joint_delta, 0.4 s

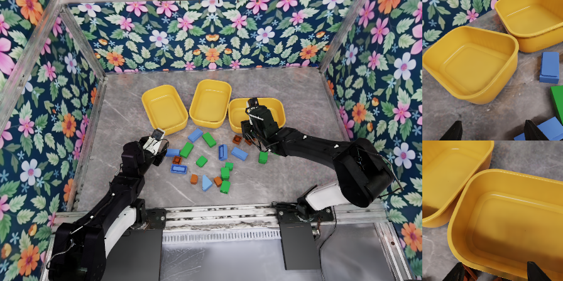R joints 35 82 40 0 16 15, 342 -130 114, 75 17 -64, 22 -98 0, 56. L joints -10 47 6 17 8 23, 278 233 107, 86 -29 -42, -44 -84 -32, 56. Camera -156 36 896, 48 -1 -88, -4 -100 -1

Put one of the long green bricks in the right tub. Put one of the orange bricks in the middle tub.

R572581636357511542501 L402433535299507573501
